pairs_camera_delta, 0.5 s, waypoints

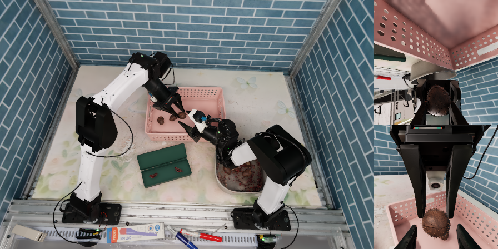R -7 -25 864, -80 -50 32, 58 -77 25, 48. L -28 -45 852, 59 63 50, 59 -76 27, 29. Camera 877, 2 -53 -85

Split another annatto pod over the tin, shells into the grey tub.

R: position x=+0 y=-1 z=-2 rotation rx=+0.1 ry=+0.0 rz=+0.3 grip=-26 | L: position x=+0 y=+0 z=+1 rotation rx=-0.1 ry=+0.3 rz=+0.2 grip=-6
